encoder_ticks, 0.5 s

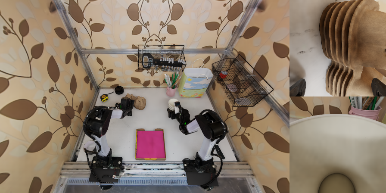R joints 19 105 28 59 1 0, 406 -167 74, 90 30 -31, 31 -95 0, 78. L joints -16 103 48 14 0 -90, 436 181 54, 72 -21 -66, 64 -17 75, 90. Camera -174 37 899, 65 3 -76, 4 -100 -1
2262,3245,2363,2723,2056,2051,78,1861,3223,2599,2203,2051,1028,90

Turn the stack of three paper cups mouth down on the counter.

2264,3065,2358,2546,2056,2050,76,1861,3223,2599,2203,2051,1028,92
